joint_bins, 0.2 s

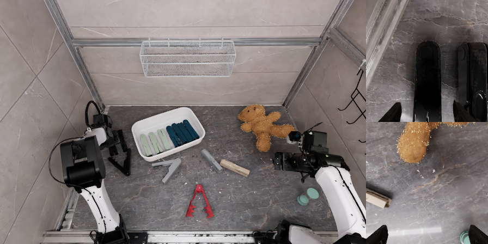R joints -12 63 51 -49 -3 -7, 265 -352 167, 48 -4 -88, -8 -100 0, 91. L joints 17 114 74 -23 -4 -7, 445 448 44, 40 19 -89, 42 -91 -1, 57. Camera -111 65 879, 64 0 -77, 0 -100 -1

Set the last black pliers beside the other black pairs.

128 128 128 128 128 128 255 128 99 120 107 128 128 255
